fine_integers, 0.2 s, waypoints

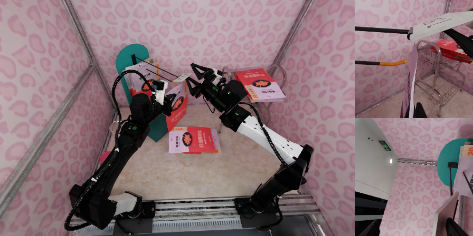R 378 24 544, 68 64 35, 25 24 -94, 69. L 366 97 437, 75 -66 -1, -66 -75 7, 4. Camera -145 95 870, 66 -2 -75, -3 -100 0
37846,2402,54422,-11435,4916,-7103,6888,36579,9735,43657,18116,-6122,17546,407

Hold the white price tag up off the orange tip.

37822,2390,54434,-11439,4967,-7073,6824,37868,9346,45379,17844,-6072,17710,108
